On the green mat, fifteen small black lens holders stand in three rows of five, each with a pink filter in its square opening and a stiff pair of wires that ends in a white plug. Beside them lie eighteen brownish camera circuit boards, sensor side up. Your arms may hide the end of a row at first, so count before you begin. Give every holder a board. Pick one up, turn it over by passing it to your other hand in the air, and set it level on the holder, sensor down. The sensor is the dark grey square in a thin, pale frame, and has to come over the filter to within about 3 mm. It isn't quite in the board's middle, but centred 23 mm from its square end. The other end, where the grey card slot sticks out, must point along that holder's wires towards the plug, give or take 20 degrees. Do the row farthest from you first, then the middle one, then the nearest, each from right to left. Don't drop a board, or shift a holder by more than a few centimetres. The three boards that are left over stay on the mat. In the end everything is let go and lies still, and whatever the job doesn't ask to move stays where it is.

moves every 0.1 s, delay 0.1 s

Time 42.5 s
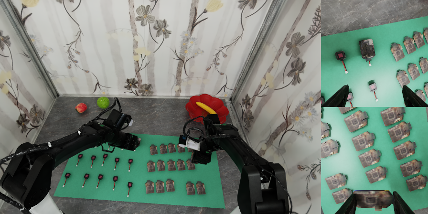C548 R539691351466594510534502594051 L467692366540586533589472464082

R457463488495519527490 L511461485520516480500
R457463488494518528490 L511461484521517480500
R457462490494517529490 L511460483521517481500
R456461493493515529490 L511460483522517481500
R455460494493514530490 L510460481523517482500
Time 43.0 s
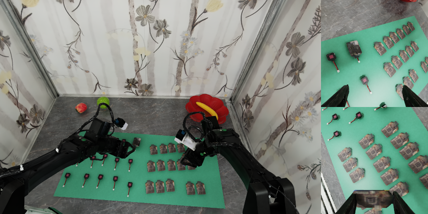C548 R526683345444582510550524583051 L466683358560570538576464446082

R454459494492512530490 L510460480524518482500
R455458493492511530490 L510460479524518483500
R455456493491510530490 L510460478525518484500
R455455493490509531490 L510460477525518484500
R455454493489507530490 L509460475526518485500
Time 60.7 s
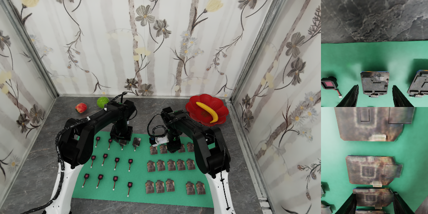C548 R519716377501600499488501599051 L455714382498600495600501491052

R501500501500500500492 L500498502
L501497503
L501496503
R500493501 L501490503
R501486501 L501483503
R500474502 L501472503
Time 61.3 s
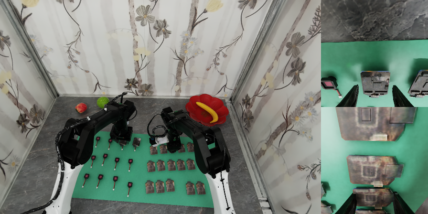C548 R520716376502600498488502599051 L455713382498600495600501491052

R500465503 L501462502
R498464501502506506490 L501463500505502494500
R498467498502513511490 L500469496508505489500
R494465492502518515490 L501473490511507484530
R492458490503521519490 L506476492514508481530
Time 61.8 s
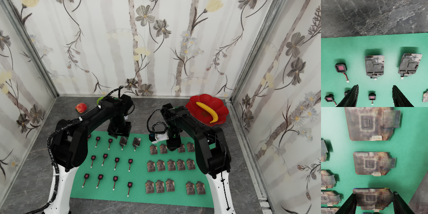C548 R519709375498600496496504600051 L453701380505600501599495488066

R486454491504522521490 L513476494517510480516
R481453490504522523490 L518475495519511479500
R478455489502522524490 L519475493519512479500
R477457487501522525490 L519474492520512479500
R476457487500521526490 L519474493520512479500
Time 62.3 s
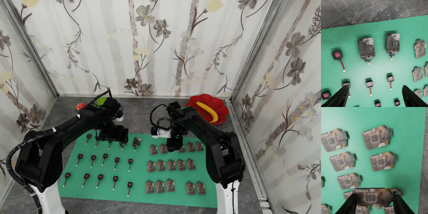C548 R515698367478597498521507598051 L454692371528595516594477476082

R476457487499521527490 L520473493521513480500
R475456488499520527490 L520473492521514480500
R474456488498519528490 L520472491522514480500
R473456487497518528490 L520472490522515481500
R473455486496517529490 L520470490523515481500
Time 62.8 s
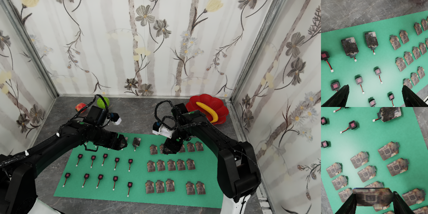C548 R509688359455589500542521589051 L456685362549582529584464458082

R472455485495516529490 L521469490523516482500
R471454485494514530490 L520469489524516482500
R470453485493513530490 L520468488524516482500
R470453485493512530490 L520468486525516483500
R470453483492510530490 L520467485525516483500
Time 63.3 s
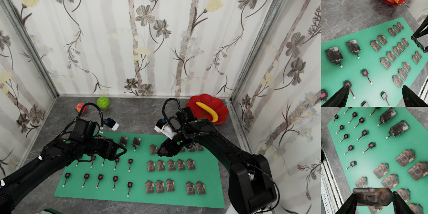C548 R503680352434575501552544573051 L460678353568564537569462438082

R469452481492508531490 L520466485526517484500
R469450481491506531490 L520465484526517485500
R470449481491505531490 L520464482527517485500
R470448482490504531490 L519465480527517486500
R471448480490502531490 L519465478527517486500
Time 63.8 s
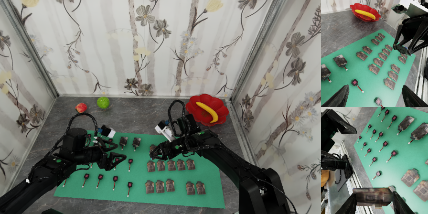C548 R494672343417555499546570555051 L463670344582542539553470421082

R471447480489500530490 L520465478528517487500
R472446479489499530490 L521465476528518488500
R473446481489498529490 L520466477529518488500
R477448482490497528490 L518467479528517489500
R483452488495496523490 L514473485523513491500
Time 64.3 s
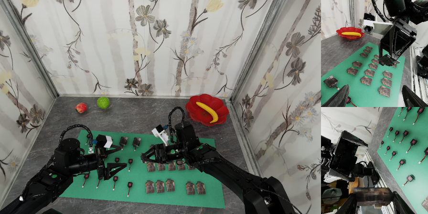C548 R485665336405532494528591531051 L468663336592522533536487408082

R486453489495495522490 L514474487523513491500
R487455489495493522490 L513476488524513491500
R489463488497493519490 L512480489521511493500
R491469490497493517490 L512483491520511493500
R492471491496493517490 L512483493521511493500
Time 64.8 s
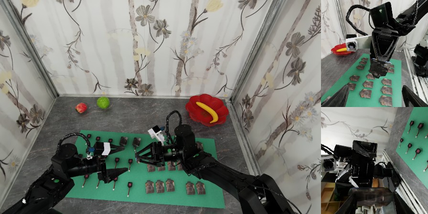C548 R480659333402514488512598515051 L471658332596509526526503403082

R493474492500494514490 L512487496517509494500
R493476491504495512490 L512488496513507495500
R495474491508496510490 L511487496511505496500
R495477492510497509490 L510489497508504497500
R496481494510498507490 L509491500506503498500
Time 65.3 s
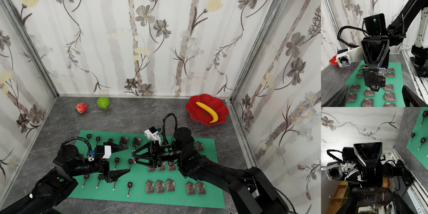C548 R477656332401505484504600507051 L474656331598504520520511403082

R495483495510498507490 L509492501505502498500
R496482497510499507490 L509492502505502498474
R496482498510499507490 L508490503506501498474
R497481499510500507490 L507489503506501497486
R498480499510500507490 L505488503506501497500
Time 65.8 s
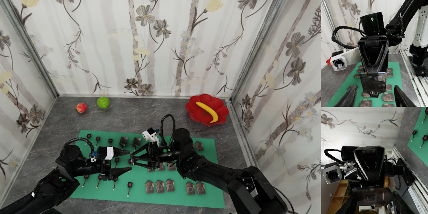C548 R476657331402506482505600506051 L475658330598505519518511402057

R498479499511500507490 L505488503506501497500
R499479500511500508490 L505489503506501497500
R499480500511500507490 L505489503506501497500
R499480500510500507490 L504489503505501498500
R499483500508500506490 L502488502505501498500
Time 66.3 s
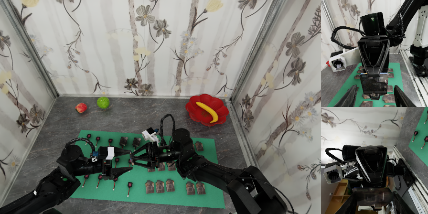C548 R475656331402504482503600509051 L476657331598503518518512402057

R499485500507500505490 L501490501504500498500
R500489500505500504490 L501495500
R500493500503500502490
R501497499 L500502500
R501498499 L500503500
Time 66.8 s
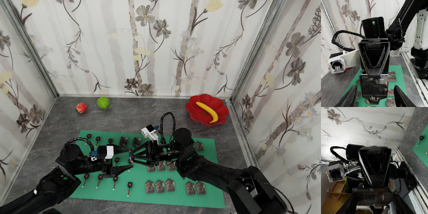C548 R475652331402501482498599515051 L476654331598500518517516403057

L500503500
L500503500
L500502500
L500503500
L500502500
R500502500 L500502500
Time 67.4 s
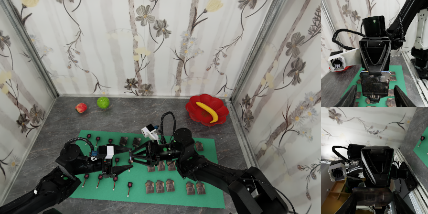C548 R475652331402501482498599516051 L477654331598500518518516403057

R500503500 L500502500
R500502500 L500502500
R500502500
L500502500499500500467
L500502500499500500467
L500501499499500500483
L499501500500500500492
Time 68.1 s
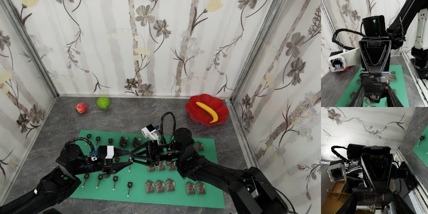C548 R475652331402501482498599516051 L477654331598500518518516403033

L499501500500500500492
L500501499500500500492
L500501500
L499501500
L499501500
hold
R500501500500500500525
R500501500500500500525
R500501500500500500516
hold
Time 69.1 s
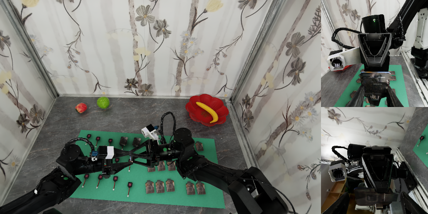C548 R475652331402501482498599516075 L476655331598501518518516403033

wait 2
R505501501 L495499498
R511500502 L490499497
R513501502503503497500 L487500497496498501490
R514502502507506495500 L486499498492496503490
R514506501509507492500 L487503499488495504490
R514511503510508490500 L486507502484493505490
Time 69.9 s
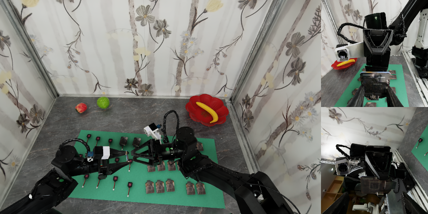C548 R478649330401504485500597523075 L472654330598502521521514403033

R515518506509509487495 L484510507482492506490
R516520507510510485495 L482509509481491506490
R519522507513509483500 L479510515480489507490
R521525506516507481500 L477514518479488508490
R521529505517505478500 L477517521477487508490
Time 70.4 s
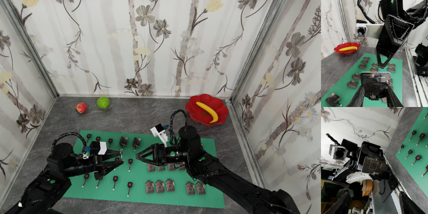C548 R484654331402521498519591538070 L465659335594515532533496406033

R521534503517503477500 L478520521477486509490
R520536501516500476500 L479523522477486510490
R520536499516498475500 L479523522478486510490
R519535499516497475500 L479522523479486511490
R518534498516495475500 L480522523480486511490
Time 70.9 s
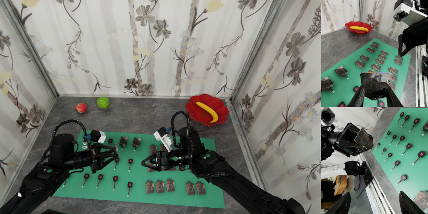C548 R490665332412547506542572555070 L458668344584536540550475417033

R517535497515493475500 L480522524481486512490
R515535495514490475500 L480522524481486512490
R514535496512489475500 L479522524481486513490
R514538497511488475500 L479521524481486513490
R514539496510487475500 L480521523481485513490
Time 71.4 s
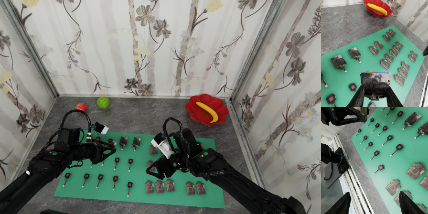C548 R495675330428569509552545572070 L452677354571557542567466434033

R513538496509485476500 L480522522481485513490
R513537496508484476500 L480523521480485514490
R512535496508484476500 L481524521480485514490
R512535495507483477500 L481524520480486515490
R512535495506483477500 L481525518480486515490
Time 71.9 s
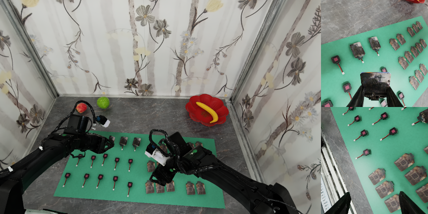C548 R498687329448585506545521587070 L446687365552577537582466455033

R513536496505482477500 L482525516480486516490
R513536496504482477500 L483526514480486516490
R512535495503481477500 L484527512480487517490
R512533495503482478500 L484526510480488517490
R511525495501487483500 L487519503484490513490
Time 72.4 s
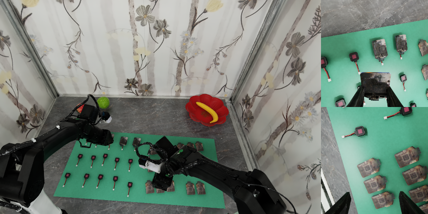C548 R500699328470595504526504596070 L441698374531591526593475474033

R511522495500487484500 L488516499485491513490
R511520495499488485500 L489514495485492512490
R509520495498488485500 L490514498485492512490
R510518493497491488500 L491511494488494510490
R511516493496492487500 L491510491487494510490
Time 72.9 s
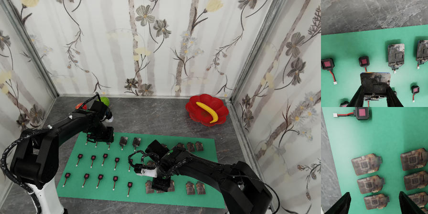C548 R501705329482598504511498599070 L439704378519597517597484484033

R510514493496491487500 L492507489487494511490
R509515492496490486500 L493507492487494511490
R511515491496490486500 L493509490486494511490
R513516491496491485500 L492509487485494512490
R513515491496491485500 L491509486485494512490
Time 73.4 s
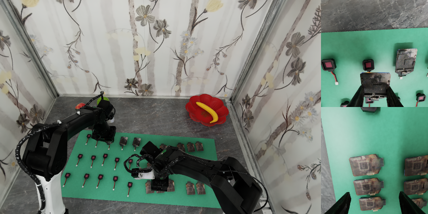C548 R500707329491600505498495600070 L439707380509599508599492491033

R512513491495494488500 L492505485488496510490
R512510491495496490500 L492502484490497507490
R513508491495499492500 L492499485492498506490
R512508492495500493500 L493498487493498505490
R511508491495501493500 L494498488493498504490
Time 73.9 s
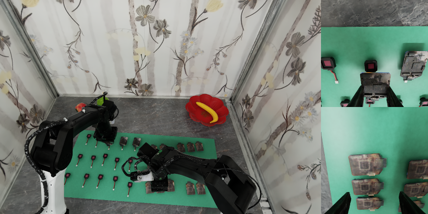C548 R501709329496600505492495599070 L438709379503600504600497494033

R511508491494501493500 L494499488494499504490
R509507492495501494500 L495500489494499503490
R507504494496501496500 L496501490495499503490
R504501496 L497501492496500502490
R502500498 L498500496
